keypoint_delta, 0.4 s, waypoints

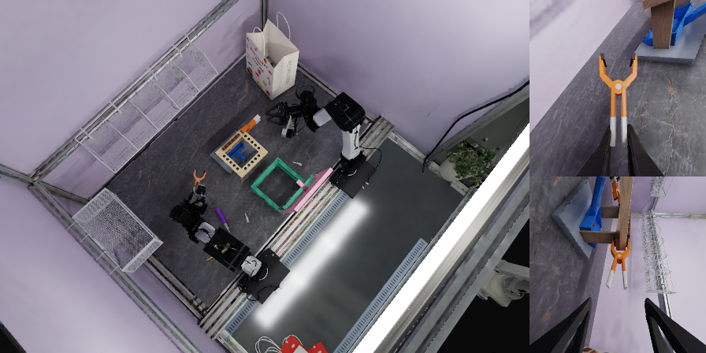R 23 1378 656, -98 8 -17, -8 -100 -3, 66. L -297 1435 326, -10 49 86, 90 42 -13, 17. Camera 1498, 0 96 27, 100 0 0

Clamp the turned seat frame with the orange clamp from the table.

R500500500500505500500496500 L494498515498426532546422528
